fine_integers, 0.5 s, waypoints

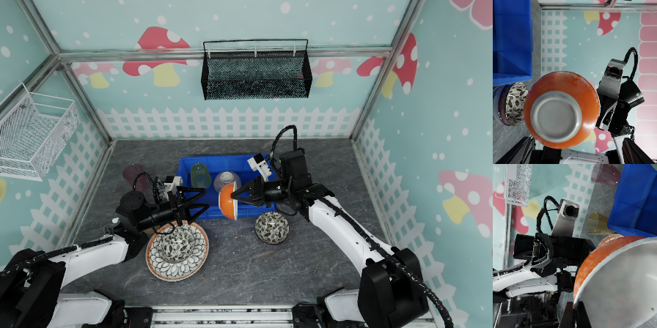R 270 -43 261, 8 95 -30, 27 -32 -91, 3. L 277 56 228, 38 -93 -1, 0 -2 100, 75. Camera -127 -69 884, 64 0 -77, -1 -100 0
27034,-4285,26100,-18781,-2023,-2675,280,27664,5550,22803,15647,3004,3080,7526

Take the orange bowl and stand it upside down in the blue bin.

26991,-4002,28561,-18037,-2745,-3443,0,27823,5378,23063,15476,3023,3111,7524
